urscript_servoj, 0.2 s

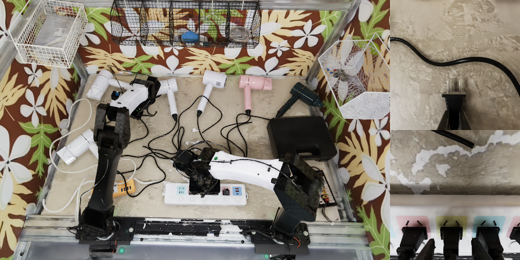R joints 63 98 66 -58 0 63, 130 -40 57, -3 -1 -100, 0 -100 1, 41. L joints -13 146 121 -68 -39 -94, 491 304 19, 11 64 -76, 98 -18 -1, 13. Camera -119 -17 898, 52 2 -86, 2 -100 -1
servoj([1.0930, 1.7082, 1.1458, -1.0123, -0.0049, 1.0984]) # right
rq_move(146) # right
servoj([-0.2336, 2.5415, 2.1155, -1.1920, -0.6857, -1.6465]) # left
rq_move(220) # left

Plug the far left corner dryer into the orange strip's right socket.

servoj([1.0932, 1.6716, 1.2473, -1.1422, -0.0010, 1.0959]) # right
rq_move(144) # right
servoj([-0.2335, 2.5328, 2.1342, -1.2184, -0.6854, -1.6460]) # left
rq_move(255) # left
